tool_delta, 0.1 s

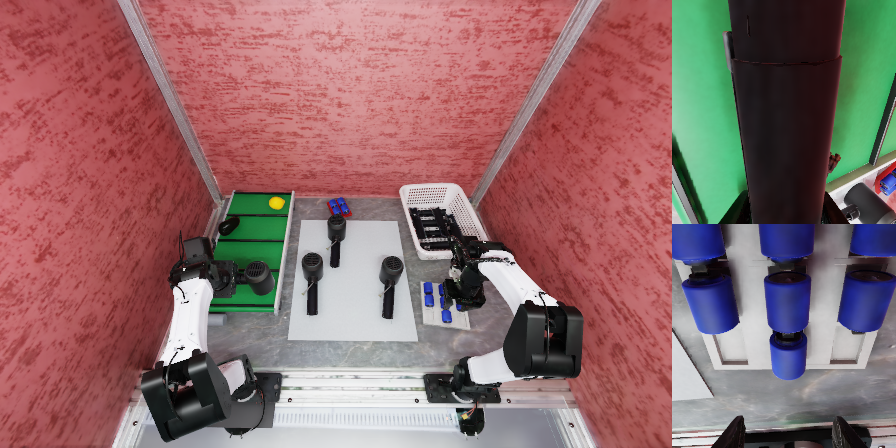R 370 798 322, -3 99 -17, 99 0 -14, 45. L -307 752 388, 4 89 46, 1 -46 89, 35. Camera 893, 1 78 63, 100 -1 0

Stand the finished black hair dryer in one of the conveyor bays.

R499500501499500500499 L505508501498502500465
